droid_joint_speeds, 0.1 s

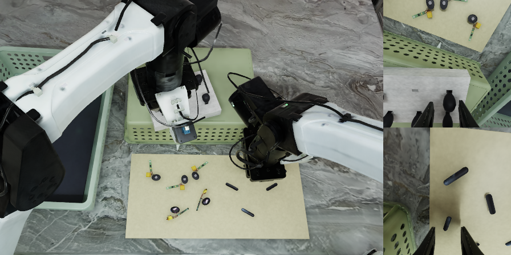R joints 31 96 53 -42 3 116, 250 -165 28, 9 0 -100, -99 -8 -9, 33. L joints -41 130 126 -85 -1 119, 335 19 129, 2 1 -100, -34 94 1, 31. Camera 4 9 712, 43 -6 -90, -3 -100 6

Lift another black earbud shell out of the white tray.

[0.00, 0.00, 0.00, 0.00, 0.00, 0.00, 0.65, 0.00, 0.02, 0.03, -0.01, 0.00, 0.00, 0.66]
